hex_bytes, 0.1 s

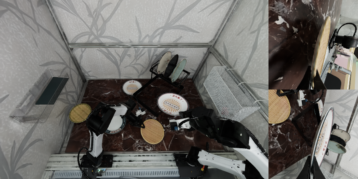R 256 565 296, -27 62 74, -21 -78 59, 5. L 67 842 333, 75 53 -39, 47 -85 -24, 4. Camera 883, 0 77 64, 100 0 0

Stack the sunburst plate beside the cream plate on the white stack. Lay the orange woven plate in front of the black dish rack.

800800800800800800FFF7FF7FC8098037F77F5FFF
